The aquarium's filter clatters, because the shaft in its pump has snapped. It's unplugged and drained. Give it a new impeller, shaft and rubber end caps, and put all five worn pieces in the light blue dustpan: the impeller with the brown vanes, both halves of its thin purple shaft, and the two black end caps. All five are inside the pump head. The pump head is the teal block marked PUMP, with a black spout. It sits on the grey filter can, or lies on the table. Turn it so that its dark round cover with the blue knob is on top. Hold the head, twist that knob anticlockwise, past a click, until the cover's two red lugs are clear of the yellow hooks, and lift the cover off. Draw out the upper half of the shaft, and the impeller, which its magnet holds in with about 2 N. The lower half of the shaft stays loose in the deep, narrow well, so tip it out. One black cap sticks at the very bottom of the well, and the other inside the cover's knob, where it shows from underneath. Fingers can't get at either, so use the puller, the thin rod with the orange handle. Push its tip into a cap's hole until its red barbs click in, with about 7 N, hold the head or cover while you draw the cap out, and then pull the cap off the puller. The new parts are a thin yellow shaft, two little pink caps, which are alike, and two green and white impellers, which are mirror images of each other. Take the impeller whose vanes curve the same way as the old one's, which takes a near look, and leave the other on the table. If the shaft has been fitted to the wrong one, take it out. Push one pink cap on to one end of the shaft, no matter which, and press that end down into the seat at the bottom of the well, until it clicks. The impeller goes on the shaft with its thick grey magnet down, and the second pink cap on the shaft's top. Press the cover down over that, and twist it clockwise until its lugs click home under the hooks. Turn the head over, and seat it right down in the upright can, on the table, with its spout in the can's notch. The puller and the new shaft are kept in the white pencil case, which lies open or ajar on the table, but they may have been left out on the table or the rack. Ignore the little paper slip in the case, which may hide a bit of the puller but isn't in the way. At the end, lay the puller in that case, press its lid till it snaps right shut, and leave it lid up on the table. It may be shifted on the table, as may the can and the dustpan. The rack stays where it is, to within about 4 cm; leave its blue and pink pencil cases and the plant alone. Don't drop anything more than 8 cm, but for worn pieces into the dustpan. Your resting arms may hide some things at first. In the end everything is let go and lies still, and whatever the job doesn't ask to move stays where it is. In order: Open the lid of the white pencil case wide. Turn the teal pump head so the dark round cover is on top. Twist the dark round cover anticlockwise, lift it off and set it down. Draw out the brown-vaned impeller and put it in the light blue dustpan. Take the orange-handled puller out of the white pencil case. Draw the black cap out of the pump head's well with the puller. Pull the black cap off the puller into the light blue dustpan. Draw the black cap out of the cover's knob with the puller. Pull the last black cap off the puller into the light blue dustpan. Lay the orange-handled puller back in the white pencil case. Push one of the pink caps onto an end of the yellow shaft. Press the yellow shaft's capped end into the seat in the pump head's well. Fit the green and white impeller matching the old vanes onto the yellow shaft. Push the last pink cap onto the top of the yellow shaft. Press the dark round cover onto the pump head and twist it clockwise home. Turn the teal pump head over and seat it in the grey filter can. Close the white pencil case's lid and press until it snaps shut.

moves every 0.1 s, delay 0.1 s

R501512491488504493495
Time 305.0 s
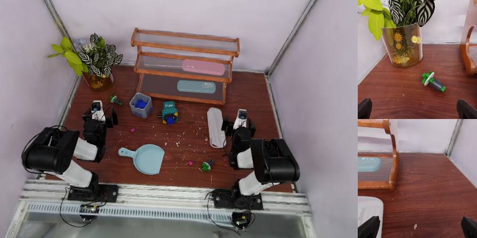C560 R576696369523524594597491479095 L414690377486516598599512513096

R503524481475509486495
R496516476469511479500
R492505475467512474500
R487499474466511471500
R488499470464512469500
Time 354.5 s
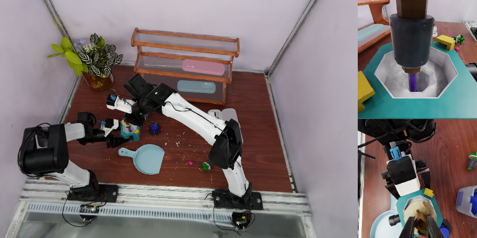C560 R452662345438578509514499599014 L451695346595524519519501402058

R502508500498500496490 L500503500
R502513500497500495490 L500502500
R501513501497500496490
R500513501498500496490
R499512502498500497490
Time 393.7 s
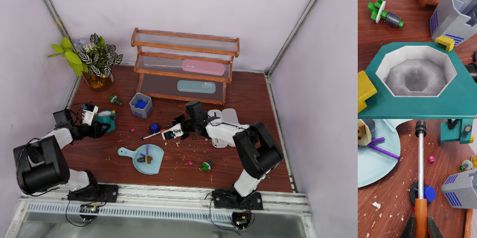C560 R490698352420558513468440573012 L416705365549555567587474457058

R499498502 L487465540558510510490
R499498502 L489472533553509511490
L490478528549509511490
L493485521541508510490
L495492515533507509490
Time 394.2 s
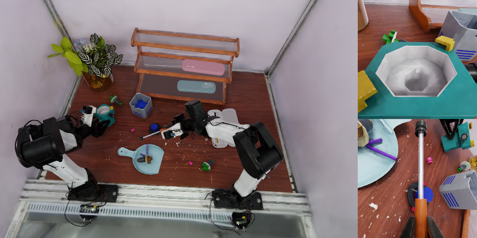C560 R490697352420558513468439573012 L413708374552533579585490449058

L497498509524505507490
L499503503515503505490
L499505500507501502490
L499509496500500500490
L500509495
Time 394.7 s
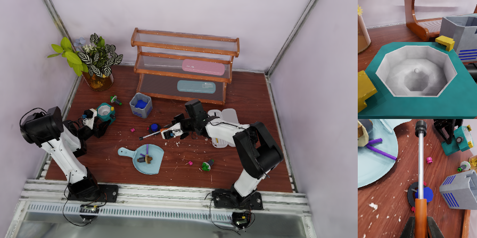C560 R490697352420558513468439573012 L413710375553523581583501445058

L500510495496499498490
L500506496498500499490
L500503497500500500490
L499501498501500500490
L499500498
L500501498501500500531
L499501498501500500531
L500501498501501500527
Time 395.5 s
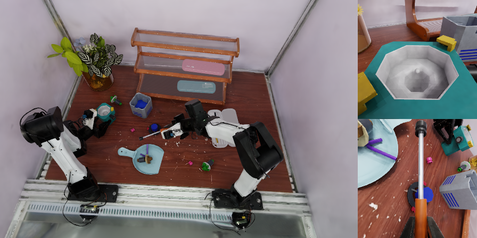C560 R490698352420558513468439573012 L413711375552525582585498447086

L501495499504503502500
L501492500506503502500
L501491500506503502500
L501491500506503502500
L501492500506503502500
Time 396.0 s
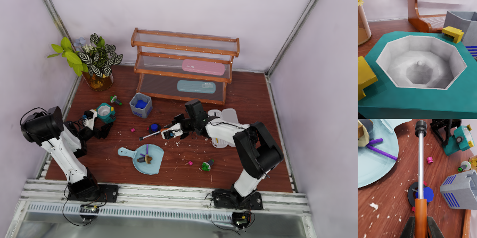C560 R490698352420558513468440573012 L413711375552524582584499446088

L501494500504502502500
L501497500503501501500
hold
hold
hold
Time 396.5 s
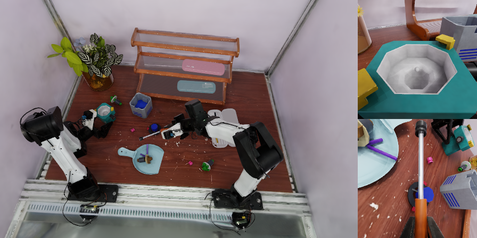C560 R490698352420558513468440573012 L413710375553522582584502445088

hold
hold
L500502493498501499500
L501503487497503499500
L497501476495504498500
L494496468495505497500
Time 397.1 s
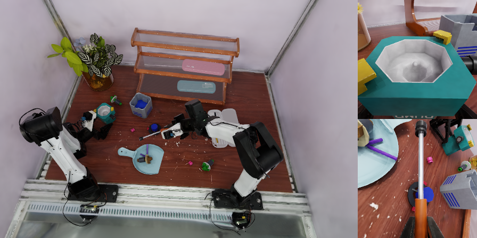C560 R490698352420558513468440573012 L412711372554523581583499445088

L492490463496504497500
L495490460494503496500
L511487462491505498500
L526482465488507501500
L541477467486511505500
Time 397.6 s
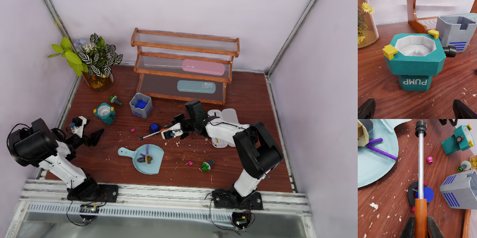C560 R490698352420558513468440573012 L407702361553527581583502445088

L549477467484511507500
L554480467482512512500
L553481467481510517500
L553485468483509521460
L551490470484507524460
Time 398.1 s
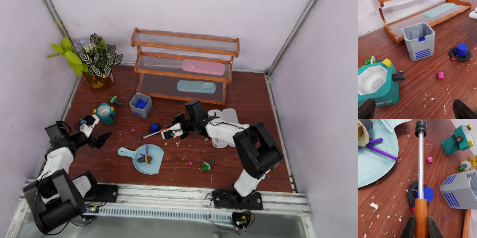C560 R490698352420558513468440573012 L428687351559543569569518430070

L553500472487506524465
L552504475490505524486
L551512474491508520493
L548514474494511516500
L525508487497503511500
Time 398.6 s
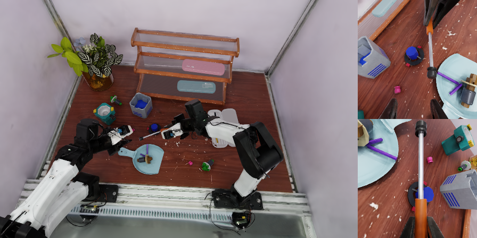C560 R490698352420558513468440573012 L456688336562564546538527411035

L506501499499497506500
L494493508502492502500
L495490508503494501500
L497489506503495500500
L498489505503496500500
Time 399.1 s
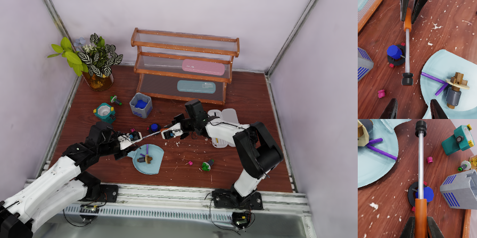C560 R490698352420558513468440573012 L458692334558569544536527411035

L499490504502498499500
L499494502
L500498500
hold
hold
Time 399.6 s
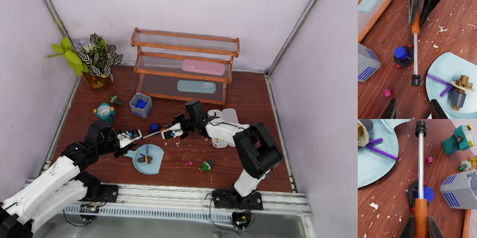C560 R490698352420558513468440573012 L458689335557568547539528412035

hold
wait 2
L503498504502500499500
L505498508503499498500
L510501512504498497500
L513503516505498496500
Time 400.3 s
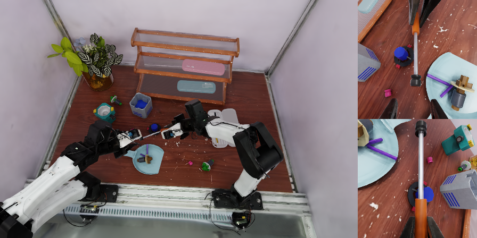C560 R490698352420558513468440573012 L459688336558566548540529413035

L514511516504498498500
L513516514503498499500
L512517512502498499500
L510516511501499500500
L507514507
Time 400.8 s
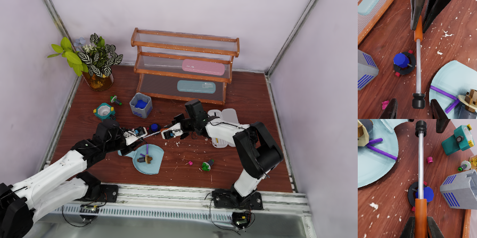C560 R490698352420558513468440573012 L464694341558566548540528413035

L505513503500500501500
L503510500
L502508500
L501507500501499501464
L501506500501499500464
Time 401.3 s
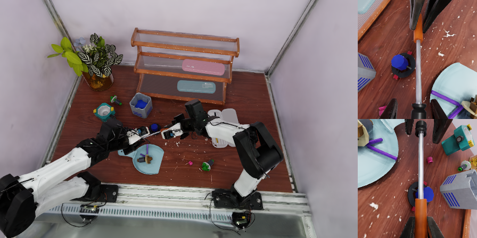C560 R490698352420558513469440573012 L465696341558567547540527412015

L500506500501499501485
L500506500501499500486
L500506499500499501486
L499505499
L499503499
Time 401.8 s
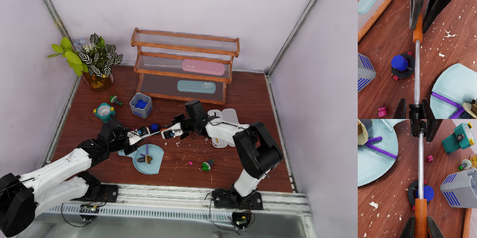C560 R490698353420559514468440574012 L465696342557566548540529413015

R499498499 L499503499
R499498499 L499503499
R499498499 L499503499
R499498498 L499502498
R499498498 L499502498
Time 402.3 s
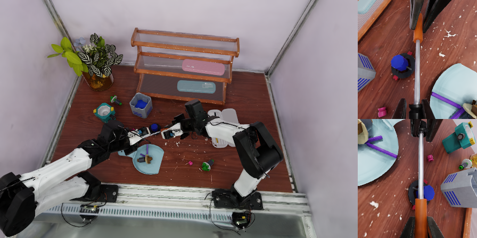C560 R490698352421559514468440573012 L465697342558566548540528413015

R499498499 L499502498
R499498499 L499502499
R499498499 L499502499
R499498499 L499502499
R499498499 L499502499
R499499499 L499502499
R499499499 L499502499
R499499499 L499502499
R499499499 L499501499
R499499499
L499502499
hold
L499501499
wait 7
R500498500 L498501498
R501498500 L497501497
R502499501 L495501495499501501490
R504500501 L494502494
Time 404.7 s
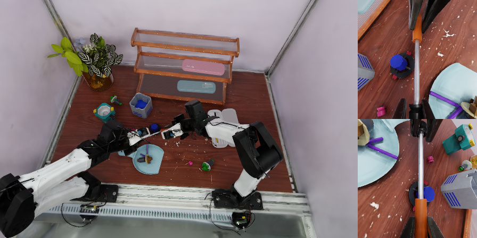C560 R490698352420558513468440573012 L465696341558566548540528413015

R506500503 L492504492
R508501504 L489505492
R511502506 L485506491498501502490
R515504508500502497490 L481510489497501503490
R519506511500503496490 L475513487496499504490
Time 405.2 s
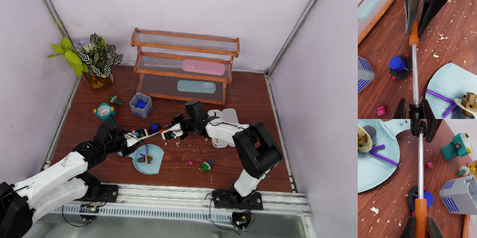C560 R488696351417554509468438572012 L465693338563563546537528411015

R524509513500504494490 L470517485495497506490
R529512520500508492490 L462521486491489508490
R536518528500513488490 L455526487486481511490
R529519533500520485490 L460527482476467515490
R521518536500525483490 L467525476467455519490
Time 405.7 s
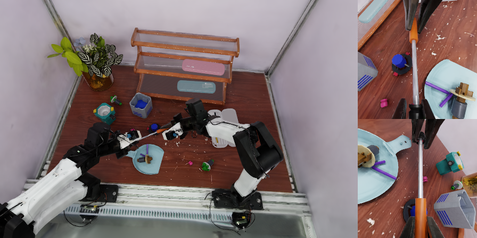C560 R491693353413549508470436571012 L454696335554569548546523414015

R506514520500518486490 L498505472468458514490
R503511513500513488490 L511491479472457510490
R509508517502512490490 L517498480473455508490
R511508518502511490490 L521506477472456508490
R511508517502511491490 L525516477472458507490
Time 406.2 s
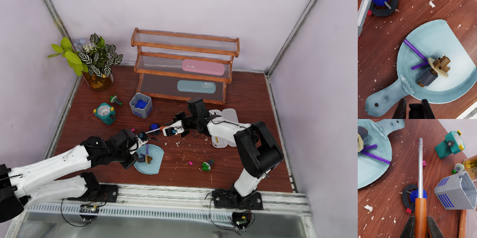C560 R490695354416553512472439574012 L459701319518596524573503432015

R511508517502510491490 L531521478474461506490
R511508514502509491490 L528525485481471503490
R510508511501508492490 L525527490487481500490
R508508508501506493490 L517519496494489497490
R506506506501505495490 L515512500498495496490
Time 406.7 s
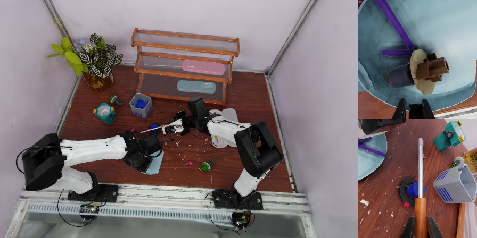C560 R491696357420558517473440576012 L464712313498600502591503458015

R504502505501503497490 L512506501500498495514
R501500503 L510504501501499496514
R500498501 L509502501501499496512
R499498500 L510501501501499496500
R499498500 L509501501501499496500
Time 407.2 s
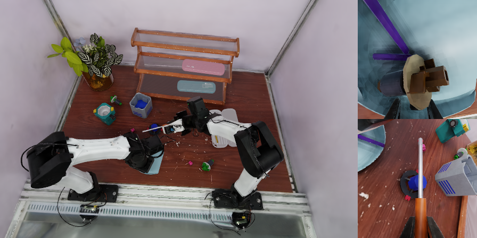C560 R493697358423561520473441576012 L465714313499600502592501460027

R499498500 L509501501501500496500
R499498499 L507501501500500497500
R499498500 L505500500
R499498500 L503500500
R499498500
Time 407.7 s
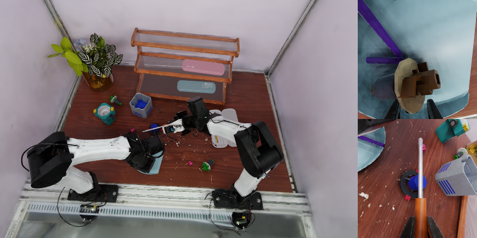C560 R493697358423561520473441576012 L467714313502600502592499460027

R499498499
R499498499
R499498500
hold
hold
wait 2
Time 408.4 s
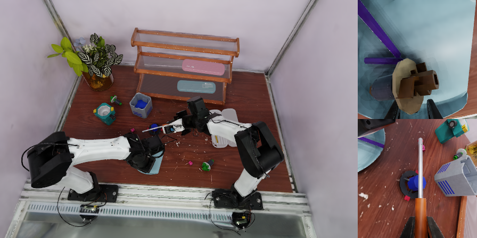C560 R492697358423560520474441576012 L467714313502600502592499460027

hold
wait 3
R498493511499503508490 L496494498499500502500
R497484523497507516490 L492489496498500504500
R503484541494513524490 L494475498500502503500
R509491553489517528490 L498463501501505501500
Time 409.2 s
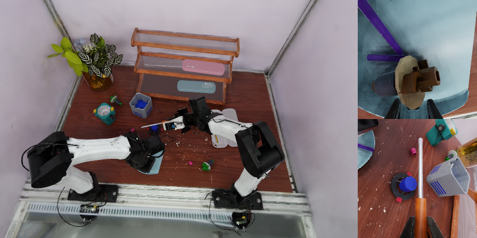C560 R492691364417550525486438577012 L466712312500600501592500460027

R512507545488515521490 L508456527511512493522
R512516531489511513490 L515455552519518487522
R505512513493505507490 L517463576527521484512
R500509504496502504490 L520469592533522481500
R499509500497501502490 L523478598536523480500
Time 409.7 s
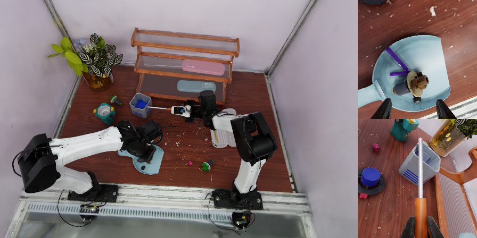C560 R497692376413537533509445583012 L471699329516597516584495447049

R500512499497501500490 L524482600538524479500
R501514499497501499490 L513504583529519485500
R501515498497501499490 L503523567520513491500
R501514498497500499490 L504518542513510494500
R501511498 L507503525511507494500
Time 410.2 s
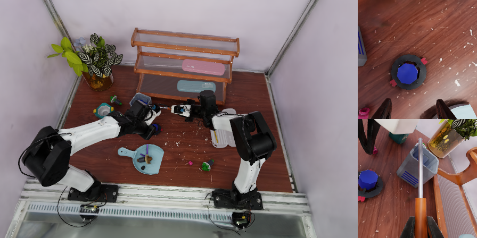C560 R497693377413536533510446583012 L472705358533587536575499434049

R501507498 L511489515510506494500
R501504498 L509488511508504495500
R501502498 L505491507506503496500
L504492507505502496500
L503494505504501497500
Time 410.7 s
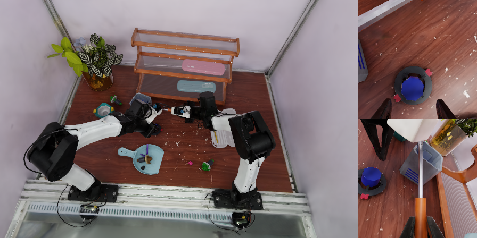C560 R497695376413537533509447584012 L475704360538584539572500431049

L501495504503500498500
L499495503
L499497502
L499499500
L499501499
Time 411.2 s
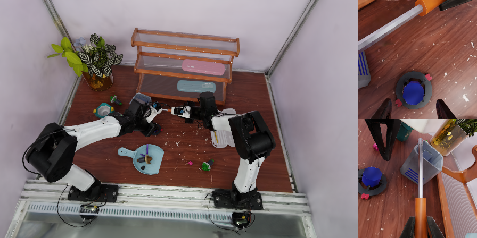C560 R497695376413537533509447584012 L475702361540582541572500430049

L499501499
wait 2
R506500498500499500490 L500500500500501500500
R511501496500497500490 L501500500500502500500
R527502494500496499490 L503503502501505499500
R542501493499496499490 L505507504502507499500
R556500493499497499490 L505513507502508499500
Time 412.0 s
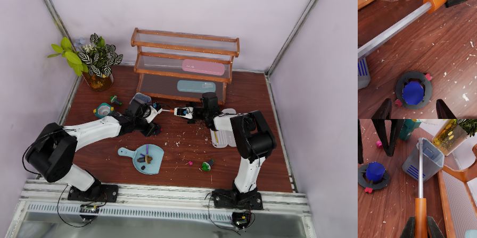C560 R504697376413538531508447585012 L475702362541581541570500428049

R560495493500496500490 L505520508501508500500
R554492494501497501490 L504527507499506501500
R546493494500497501490 L504528505499504501500
R530491495500498501490 L504523502499503501500
R517489498501498501490 L503519501498502501500
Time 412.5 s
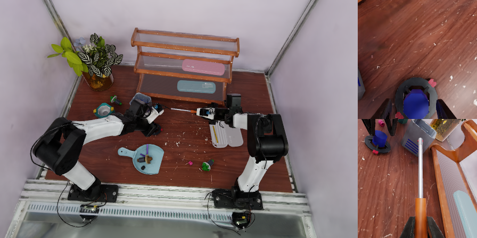C560 R528698376414538534511448585012 L476709364543582538566501425049

R506486500 L502513500
R501485501502498501490 L502510500
R499486500 L502508500499501500460
R499487500 L501508500499501500460
R499487501 L501508499499501500469
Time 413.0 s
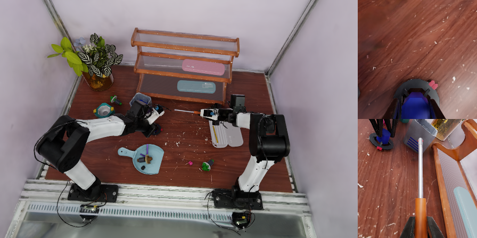C560 R529698376414538533509448585012 L477710364543582538565501424029

R499487501 L501508499498501500471
R499488501 L500508499498500501471
R500492500 L499508498498500501471
R500497499 L499508497
L498508496497500502490
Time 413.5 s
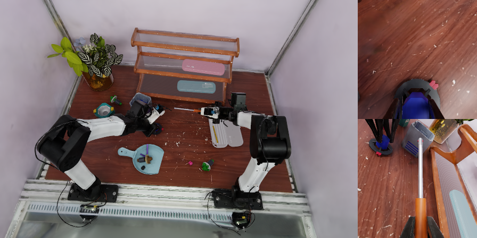C560 R529695376413537533509447584012 L478710365545580539565501424029

L497508496497500502490
L497508495497500502490
R501501500499500500490 L496506492495500503490
R501502499498501500490 L494503489493500504490
R500501490490502500490 L498490484490500499490
R499500481483503500490 L501477480487501495490
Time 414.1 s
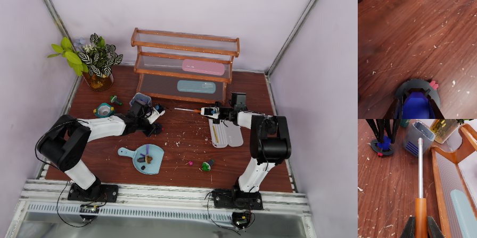C560 R529694375413538531509450586012 L477710363545582535564498423029

R496491463472506500490 L505456471480499479490
R495486448462508501490 L510436467475496464490
R493481434454509500490 L510420467472493454490
R491482424448510500490 L511416466471493450490
R491483420444511500490 L509420463469494449490
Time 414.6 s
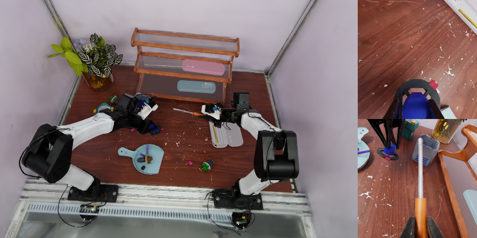C560 R526680357413543523517483597012 L477689355574564520559451436030

R491483419443511499490 L507423461468495450490
R492482421443511499490 L505424463470496451490
R492481423443511499490 L504420468473497452490
R492476429446512499490 L502422471478497455490
R491470433450512499490 L501425473481497458490
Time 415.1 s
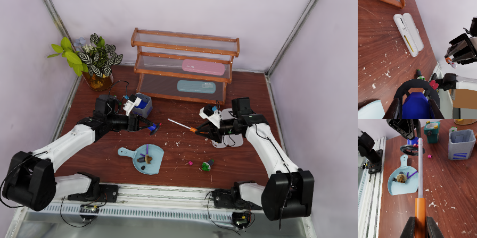C560 R521668332412547507526534591012 L477670344595527514530411467030

R488471445458510500490 L500435475485498464490
R486474457465508500490 L499442477487497468490
R482483475475506500490 L504458482493498479490
R480489490484504500490 L508472486498499487490
R483496499491502500490 L511479490502500493490
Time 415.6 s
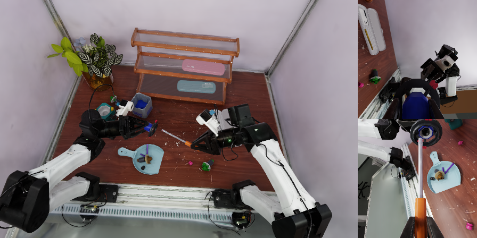C560 R514657314411545495528564571012 L477658336599499515501401487030

R487500506497501499490 L509486492502500496490
R492502508 L505489496503499497490
R495504508 L502489498503498498490
R496504509 L501489499503498498490
R497504508 L501489498503498498490
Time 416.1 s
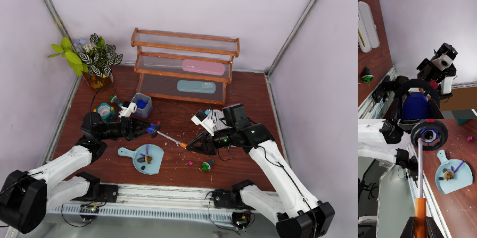C560 R512656313410544493528567569012 L479657335599498514500401487030

R497504508 L501490498503498498490
R497504507 L501489498503498498490
R497503507 L501492499502499498490
R498502505 L500495500
R499500503 L500497501
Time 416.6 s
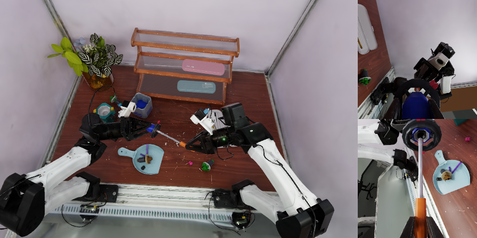C560 R511657315411545494529566569012 L480655334599496515498401486030

L500498500
L500498500
hold
hold
hold
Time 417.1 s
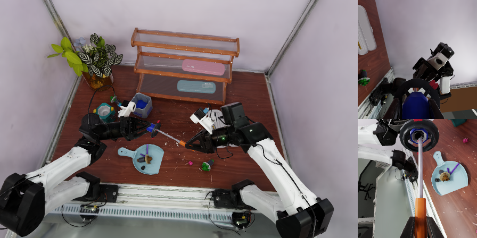C560 R511657316411545495530566569012 L480655334599495515498401485030

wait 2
L501500501
L502499502
L502499503
L502497503
L502496502
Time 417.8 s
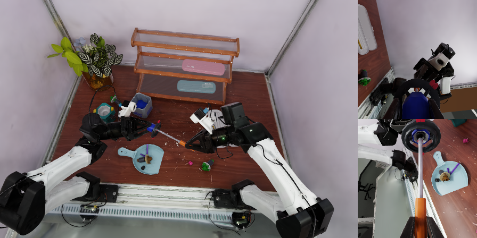C560 R511657316411545495529566569012 L480656335599496515498401487030

L501494501
L501494501
L501494501
L501494501
L501494501
L500496501
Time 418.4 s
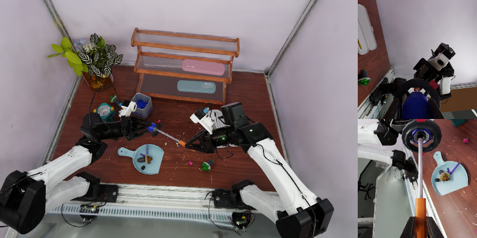C560 R511657316411545495529566569012 L480655335599496515498401486030

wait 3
L501500500
hold
L502500501
R501500500 L502500501
L504500500
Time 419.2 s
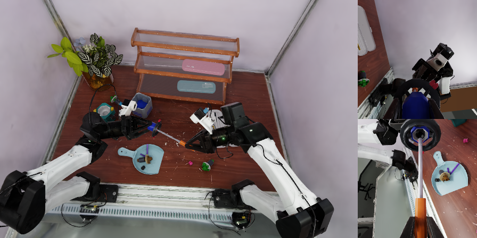C560 R511657316411545495530566569012 L481654335599495515498401485030

L505500499500499500490
L506500498
L506501499
L506501499
L507501498
